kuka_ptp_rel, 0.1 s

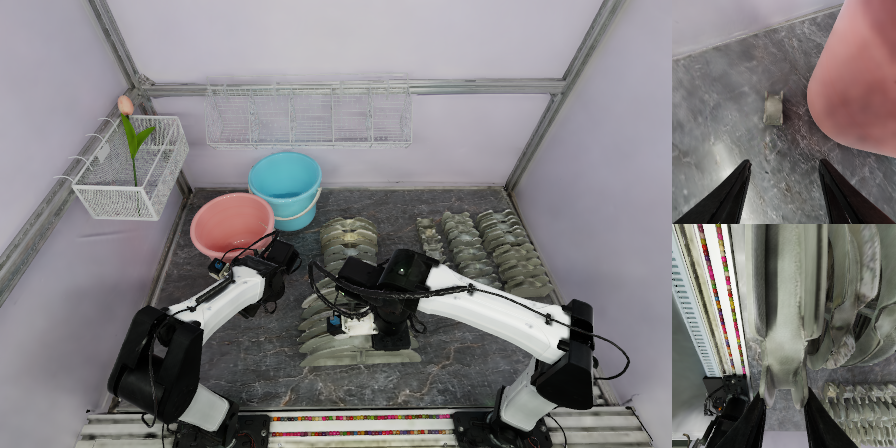R joints 62 96 93 -86 1 -30, 141 -42 180, 1 0 -100, 100 3 1, 35. L joints -24 86 54 -50 -41 -86, 291 292 95, 35 54 -76, 89 -44 9, 65. Camera -122 62 864, 64 -1 -77, -1 -100 0

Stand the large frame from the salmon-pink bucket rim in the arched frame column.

R: PTP_REL {A1 -0.17, A2 0.37, A3 -0.69, A4 0.84, A5 0.31, A6 -0.27}
R: GRIP(0.0)
L: PTP_REL {A1 0.10, A2 0.30, A3 -0.72, A4 1.16, A5 -0.41, A6 0.57}
L: GRIP(66.0)
